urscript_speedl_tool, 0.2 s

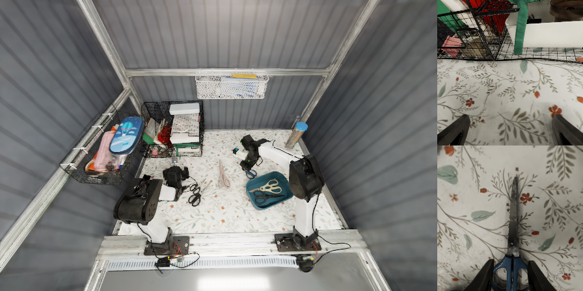R 161 755 442, -12 99 10, 66 1 75, 36. L -273 765 436, -28 47 83, 96 17 23, 90. Camera 798, -1 77 63, 100 1 0

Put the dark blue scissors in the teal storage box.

speedl(in_tool([-0.010, -0.003, 0.063, 0.00, 0.00, 0.00]), a=5) # right
rq_move(149) # right
speedl(in_tool([0.000, 0.000, 0.000, 0.00, 0.00, 0.00]), a=5) # left
rq_move(0) # left
